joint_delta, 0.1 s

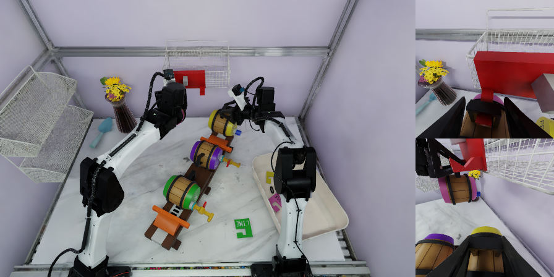R joints 3 124 107 -11 -55 -23, 564 -135 237, 46 84 -27, 87 -49 -3, 44. L joints -31 125 122 -16 -40 -11, 576 79 320, 95 17 -25, 17 -99 -2, 64. Camera -126 -55 884, 64 -1 -77, -2 -100 0

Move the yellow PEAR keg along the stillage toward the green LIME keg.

R491448506443484490456 L500500500500500500499
